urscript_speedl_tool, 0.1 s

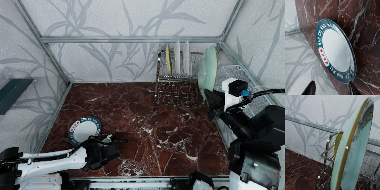R 225 332 290, -37 1 93, 91 -16 37, 6. L -270 695 253, -43 57 70, 21 82 -54, 40. Camera 799, 0 77 64, 100 0 0

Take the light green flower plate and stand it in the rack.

speedl(in_tool([0.016, 0.017, -0.009, -0.12, -0.06, 0.17]), a=5) # right
rq_move(255) # right
speedl(in_tool([-0.009, 0.025, 0.018, 0.10, -0.08, -0.19]), a=5) # left
rq_move(146) # left
